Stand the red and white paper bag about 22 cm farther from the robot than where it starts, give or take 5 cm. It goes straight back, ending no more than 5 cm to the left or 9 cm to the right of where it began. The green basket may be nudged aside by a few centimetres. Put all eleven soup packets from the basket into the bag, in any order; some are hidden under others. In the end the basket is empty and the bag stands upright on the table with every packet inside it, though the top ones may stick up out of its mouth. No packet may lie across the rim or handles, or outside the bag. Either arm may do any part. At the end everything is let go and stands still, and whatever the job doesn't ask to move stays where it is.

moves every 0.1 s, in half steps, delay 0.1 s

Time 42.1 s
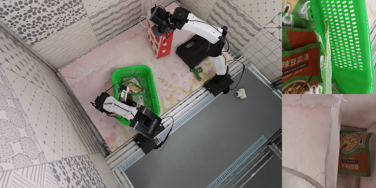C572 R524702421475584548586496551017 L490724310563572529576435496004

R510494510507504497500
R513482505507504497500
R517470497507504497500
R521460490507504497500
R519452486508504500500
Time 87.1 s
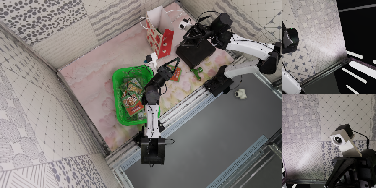C572 R546657369414485452493598482040 L539653342564448556472416454000

R507476495505500507500
R507478495503500507500
R507478495503500507500
R507480497503500507500
R507480497503500507500
R507480497503500507500
R505482497503500507500
R505486497
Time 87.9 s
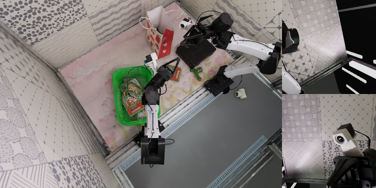C572 R547656369414484452491598483040 L539653342564448556472416453000

R502492498
hold
hold
hold
hold
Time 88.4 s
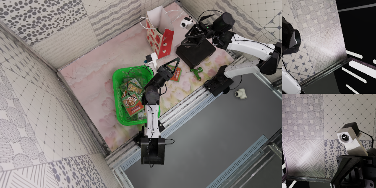C572 R547654368414482451489598484040 L539653341564447556472416453000

R548488496 L497526551494484517540
R598474490 L493552603491468535540
R590478488 L494586644483460554529
R552500486497498493500 L495618660476456564505
R501530496491494484500 L495642650476460577500
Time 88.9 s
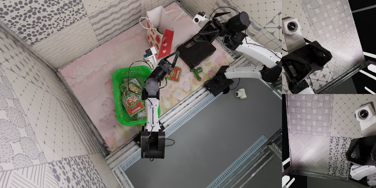C572 R561645366415478453481598490040 L540657354565459564491413452042

R479546514486496479500 L495656640476464583500
R481538512489498483500 L497668620477474589500
R488530508492498488500 L496676604477482591500
R491524506494500491500 L495682581476494593500
R493518505495500495500 L497682563476502595500
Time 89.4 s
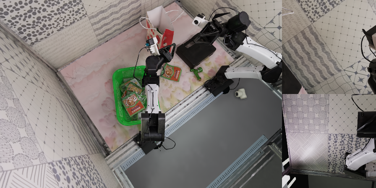C572 R560649367414482452487598486040 L539681378563499578542416465043

R497510503 L500684541476514593500
R500504502 L501684525476524593500
L503682505475536589500
R500496500 L502678488474542584500
R500496500 L504668470473552580500
